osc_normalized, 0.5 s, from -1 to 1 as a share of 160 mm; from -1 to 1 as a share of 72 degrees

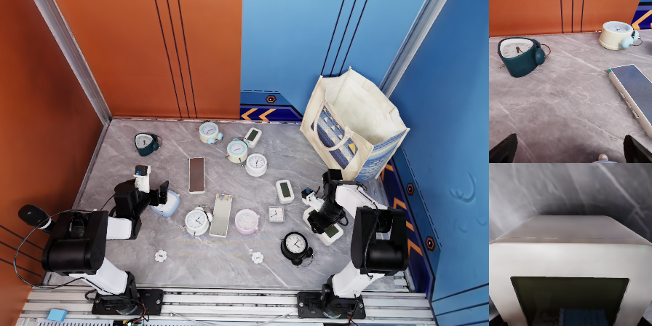R 258 -314 23, -1 0 -100, 59 -81 0, 67. L 383 290 76, 90 -14 -41, -15 -99 1, 94. Camera -139 -19 964, 57 -2 -82, 1 -100 3

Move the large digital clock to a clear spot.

[0.011, 0.004, 0.130, 0.000, -0.008, 0.001, 0.44, 0.000, 0.000, 0.000, 0.000, 0.000, 0.000, -1.00]
